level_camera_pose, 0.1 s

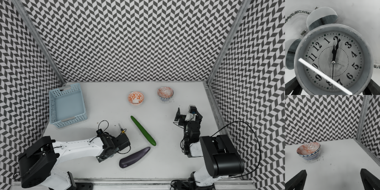R 258 753 492, 13 11 99, 99 2 -14, 95. L -194 856 304, -23 91 35, 84 0 54, 90. Camera 895, 0 78 63, 100 1 0
R564688373513511599599502486095 L451714326477591535584500554090

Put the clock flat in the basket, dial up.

L448704325472590534585506553050
